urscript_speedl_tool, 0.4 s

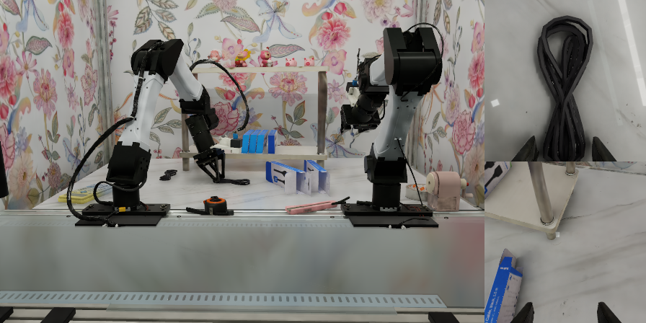R 320 168 1371, -13 60 79, 99 1 15, 49. L -75 313 1409, 37 92 -11, -30 1 -95, 44. Camera 333, 0 19 98, 100 1 0

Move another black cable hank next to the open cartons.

speedl(in_tool([0.000, -0.001, 0.000, -0.01, 0.00, 0.00]), a=5) # right
rq_move(118) # right
speedl(in_tool([0.002, 0.001, 0.001, 0.00, 0.00, 0.01]), a=5) # left
rq_move(181) # left
